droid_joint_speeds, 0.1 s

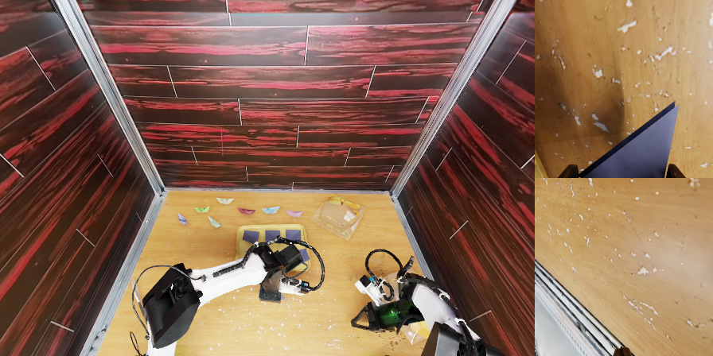R joints -24 78 38 -75 -40 -40, 139 -246 83, -5 72 -69, 11 -69 -72, 0. L joints -54 111 82 -56 -2 41, 230 3 59, 8 -5 -100, -99 8 -9, 47. Camera -57 -1 888, 70 4 -71, 4 -100 -1

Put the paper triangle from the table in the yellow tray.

[0.00, 0.00, 0.00, 0.00, 0.00, 0.00, 1.00, 0.16, 0.24, 0.41, -0.15, 0.00, -0.11, 0.59]
